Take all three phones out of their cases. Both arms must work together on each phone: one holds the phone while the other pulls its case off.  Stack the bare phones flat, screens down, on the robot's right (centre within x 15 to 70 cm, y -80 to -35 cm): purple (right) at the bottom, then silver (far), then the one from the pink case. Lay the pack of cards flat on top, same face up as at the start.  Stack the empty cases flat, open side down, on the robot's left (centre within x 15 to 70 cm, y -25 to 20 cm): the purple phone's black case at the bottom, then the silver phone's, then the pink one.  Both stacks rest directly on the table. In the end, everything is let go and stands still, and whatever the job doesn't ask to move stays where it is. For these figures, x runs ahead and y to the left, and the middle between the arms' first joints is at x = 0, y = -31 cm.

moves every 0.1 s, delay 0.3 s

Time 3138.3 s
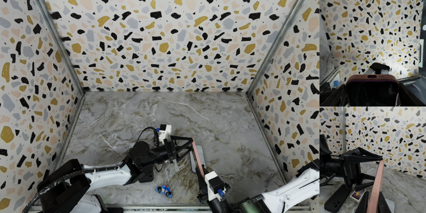C549 R533643308463497593592485536015 L532648333596485525487401490074

R474508472494488507490 L513501508495499502500
R474508472494488507490 L513501508495499502500
R474507472494488507490 L513501508495499502500
R474507472494488507490 L513501508495499502500
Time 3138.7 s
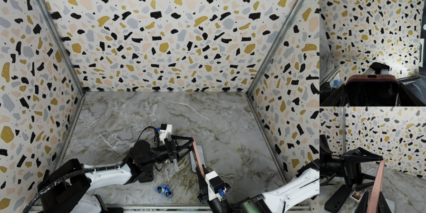C549 R533643308463497593592485536015 L532648333596485525487401490074

R475507472494488508490 L513501508495498502500
R475508472494488508490 L513501508495498502500
R475508472494488508490 L513501508495498502500
R475507472494488508490 L513501508495498502500
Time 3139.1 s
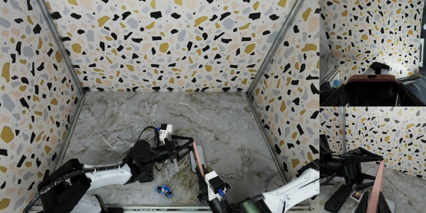C549 R533643308463497593592485536015 L532648333596485524487401490074

R475507472494488508490 L513500508496498502500
R475507472494488508490 L513500508496498502500
R475507472494488508490 L513500508496498502490
R475507472494488508490 L513500508496498502490
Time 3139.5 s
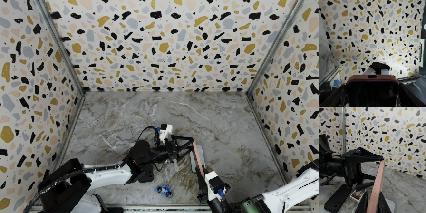C549 R533643308463497593592485536015 L532648333596485524487401490074

R475507472494488508490 L513500508496498502490
R475507472494488508490 L513500508496498502490
R475507472494488508490 L513500508496498502490
R475507472494488508490 L513500508496498502490
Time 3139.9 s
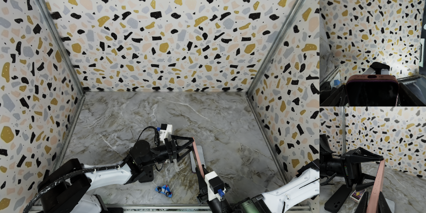C549 R533643308463497593592485536015 L532648333596485524487401491074

R475507472494488508490 L513500508496498502490
R475506472494488508490 L513500508496498502490
R475506472494488507490 L513500508496498502490
R475506472494488507490 L513500508496498502490
